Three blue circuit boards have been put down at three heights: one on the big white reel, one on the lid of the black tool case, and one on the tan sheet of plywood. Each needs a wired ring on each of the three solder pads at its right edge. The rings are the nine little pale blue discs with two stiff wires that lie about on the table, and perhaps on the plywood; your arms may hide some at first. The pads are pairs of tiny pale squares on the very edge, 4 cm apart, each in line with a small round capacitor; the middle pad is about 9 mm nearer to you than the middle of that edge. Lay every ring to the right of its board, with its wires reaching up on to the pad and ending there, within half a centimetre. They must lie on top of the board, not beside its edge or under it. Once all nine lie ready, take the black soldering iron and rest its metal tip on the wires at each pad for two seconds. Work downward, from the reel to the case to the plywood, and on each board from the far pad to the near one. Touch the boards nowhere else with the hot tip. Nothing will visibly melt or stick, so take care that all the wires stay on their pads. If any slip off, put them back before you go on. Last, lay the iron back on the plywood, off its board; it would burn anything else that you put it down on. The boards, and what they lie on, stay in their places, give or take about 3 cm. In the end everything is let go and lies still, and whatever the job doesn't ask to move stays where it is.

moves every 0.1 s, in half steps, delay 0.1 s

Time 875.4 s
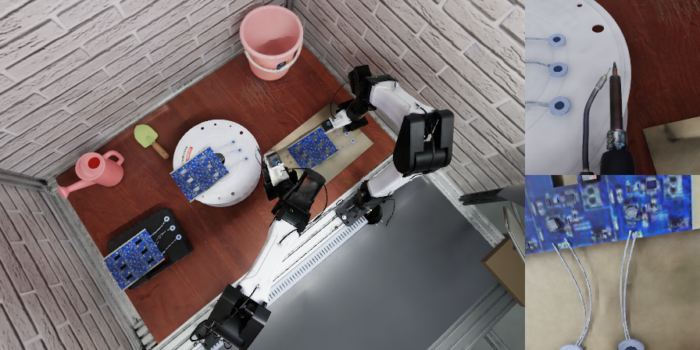C577 R573717345495600498456499590036 L503693300463560571589502545028

L431480487473528518490
L433478487475530518490
L433478487475530516490
L435480487475532516490
L435482487475532516490
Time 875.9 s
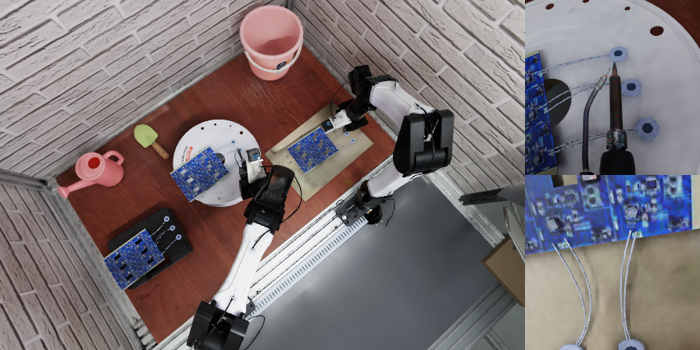C577 R573717345495600498456499590036 L484691299462566565592522532028

L437482487475532516490
L437482487475532516490
L443482488477532514490
L463486489483528509490
L475486490486526507490
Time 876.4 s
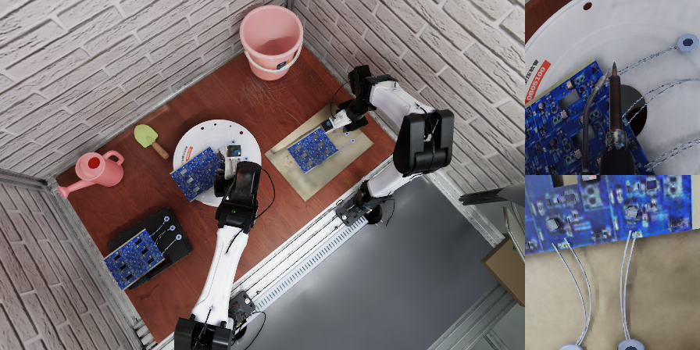C577 R573717345495600498456499590036 L468689297462571559592536516028

L483486491488524505490
L481486491490520503490
L481486493492518501490
L488484495494516500490
L498482496498512498490
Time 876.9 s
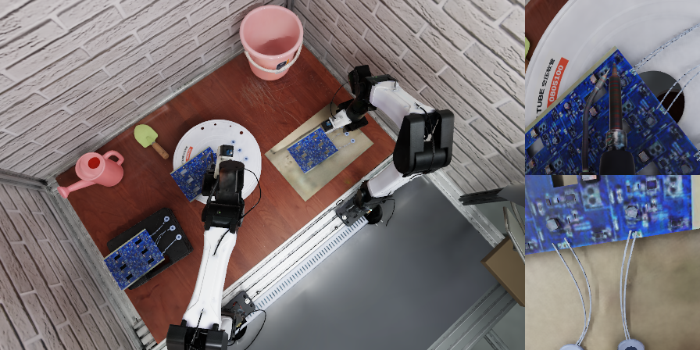C577 R573717345495600498456499590036 L461689296463574556591542504028

L506486500500510496490
L510490501502508496490
L510494503502506494490
L510494503502504494490
L510496503502504494490
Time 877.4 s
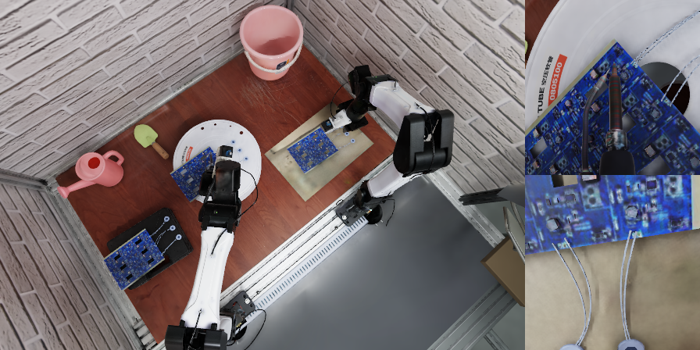C577 R573717345495600498456499590036 L460689296464576555590543499028

L508500503500502494490
L510500505500502494490
L510500505502502494490
L508498505502504494490
L509498507502504494490
L511498507502504494490
L511498507502502494490
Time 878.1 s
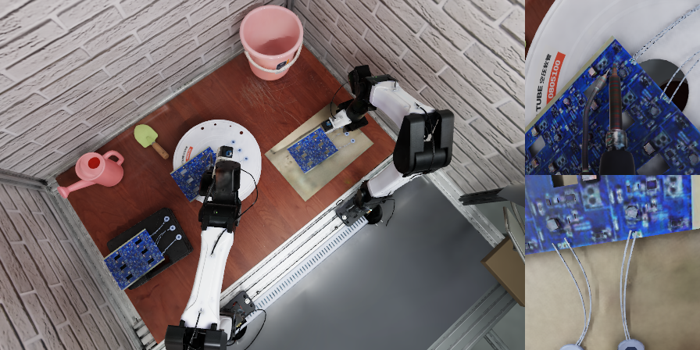C577 R573717345495600498456499590036 L460690295465576554590543498028

L509496507
L506496506
L504496506
L502496504
hold
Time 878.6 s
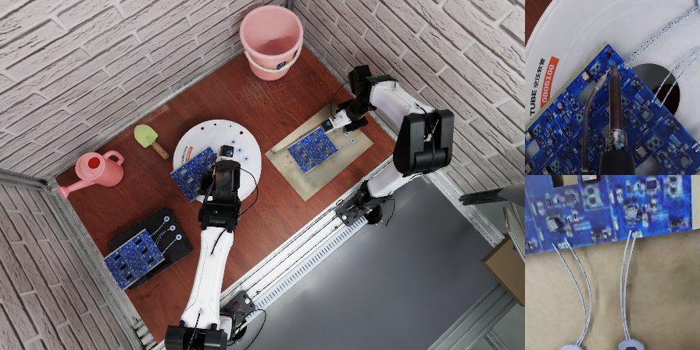C577 R573717345495600498456499590036 L461690296467577555591541497028

hold
hold
hold
L500504502
L500508506
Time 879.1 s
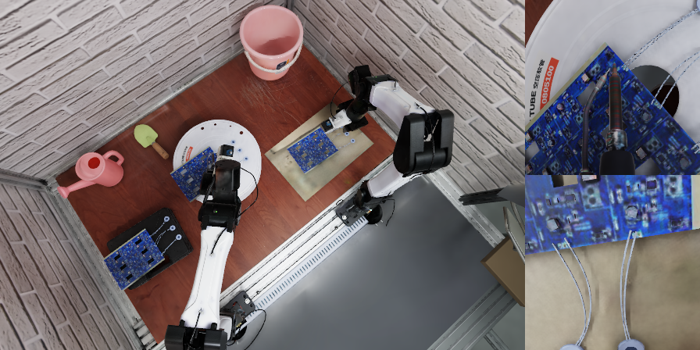C577 R573717345495600498456499590036 L461690296467577555591541498028

L500512506498500502490
L500510506
L500504506
L500496504
L500494504
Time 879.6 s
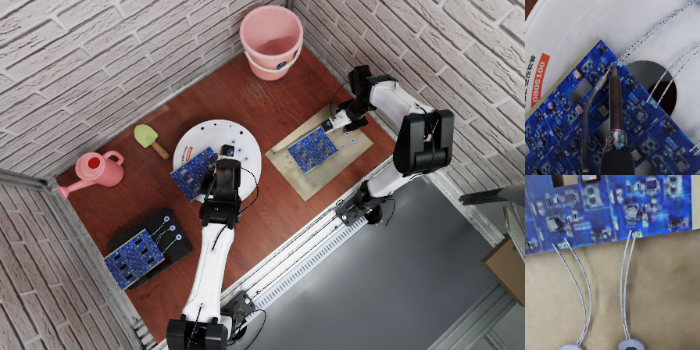C577 R573717345495600498456499590036 L461692296467578553591541497028

L500494504
L500494504
L500494504
L498494504
L498496504
L498496502
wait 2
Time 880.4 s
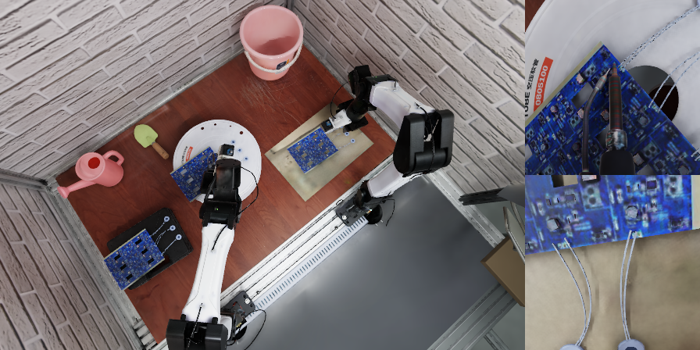C577 R573717345495600498456499590036 L461692297467577554591541498028

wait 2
L500504500498500500490
L500508500
L500510500496500500490
L500514500
L500514500
L500514500494500500490
L500512500
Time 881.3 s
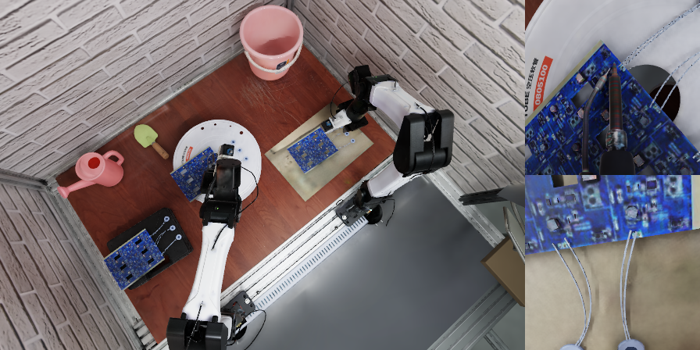C577 R573717345495600498456499590036 L461692297466577554591542498028

L500512500
L500510498
L500510498
L502510498
L502510498
L500510498
L500510498
L500508498
L500504496
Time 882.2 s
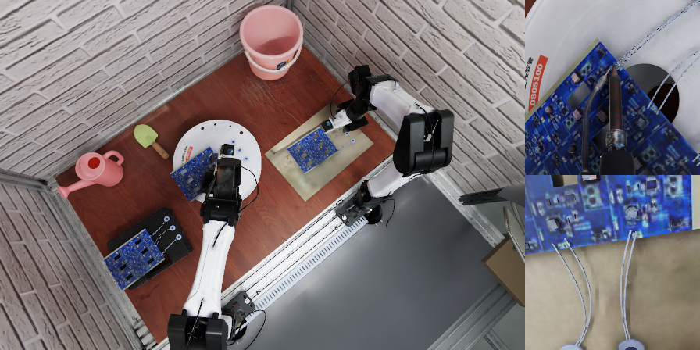C577 R573717345495600498456499590036 L461693297466578553591542497028

L500502496
L500502496
L500502496
L500502496
L502502496
L502502498
L500502498
L500504498
L500504498
hold
L500504498
L500506498
L500506498
L500506498
L500506498
L500506498
L502506498
L502506498
L500506498
L500506498
L500506498
L500504498
L500504498
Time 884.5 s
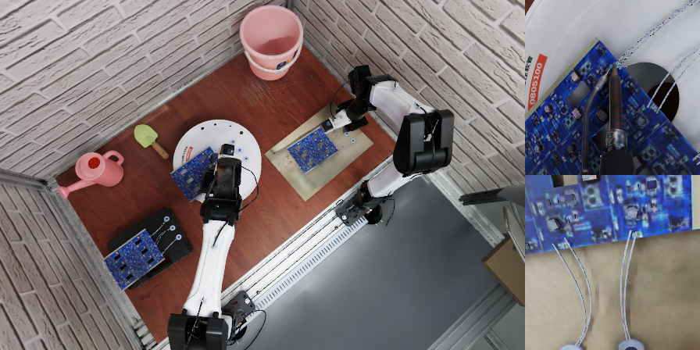C577 R573717345495600498456499590036 L461694297466578552591542497028

L500504498
L502504498
L500504498
L500504498
hold
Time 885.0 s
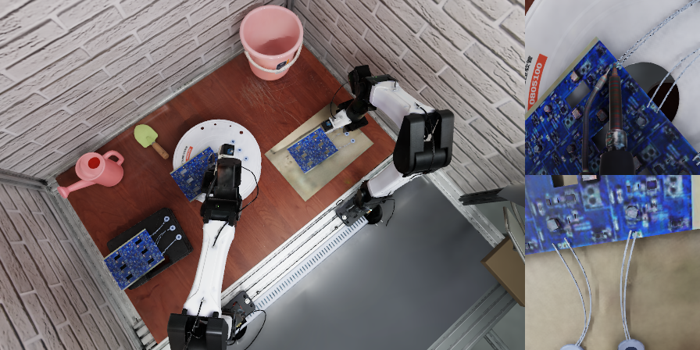C577 R573717345495600498456499590036 L461694297466578552591542497028

L502504498
hold
hold
hold
hold
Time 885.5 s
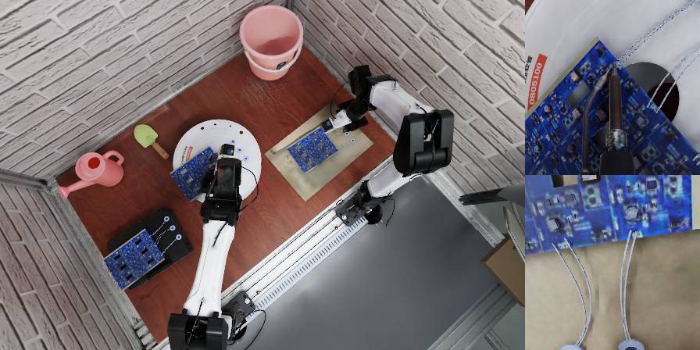C577 R573717345495600498456499590036 L461694297466578552591542497028

hold
hold
hold
hold
hold
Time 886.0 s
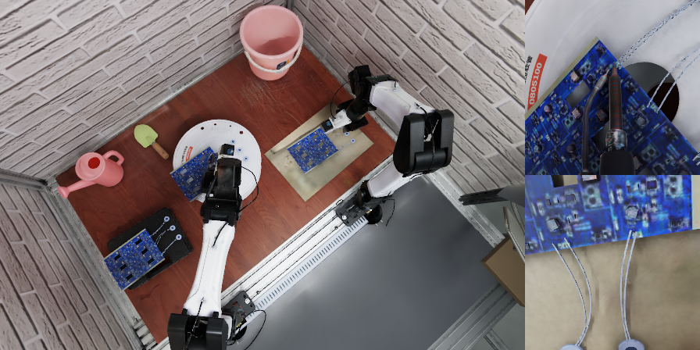C577 R573717345495600498456499590036 L461694297466578552591542497028

hold
hold
hold
hold
hold
